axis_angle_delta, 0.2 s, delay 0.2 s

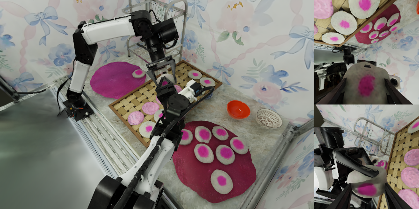R 288 -87 263, 58 81 -1, 34 -25 -91, 62. L 296 -78 262, -23 -73 -65, 79 -53 32, 68. Camera -20 -375 672, 41 46 -79, 74 -67 0

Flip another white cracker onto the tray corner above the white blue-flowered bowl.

right position: 0.2 -2.1 -1.2; rotation: -0.67 0.03 -0.74 5.5; gripper: 9.3
left position: 1.7 1.7 0.6; rotation: 0.02 -0.99 0.12 6.7; gripper: 5.4
